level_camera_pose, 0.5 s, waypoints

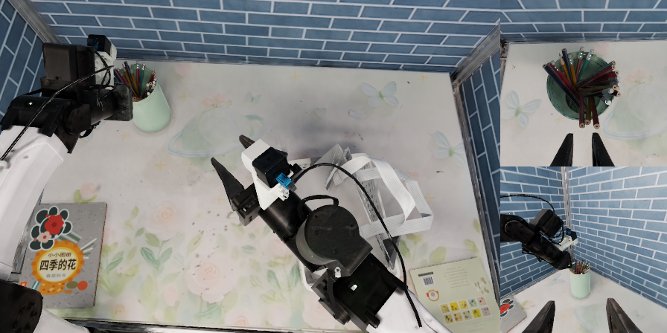R -22 435 178, -65 1 76, 76 0 65, 49. L -267 585 372, 3 77 64, 100 0 -6, 18. Camera 796, 1 94 34, 100 -1 0
R494609294435501576576500565049 L433646343503577564600500494018

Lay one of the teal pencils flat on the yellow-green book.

L434645344504576564600501492017
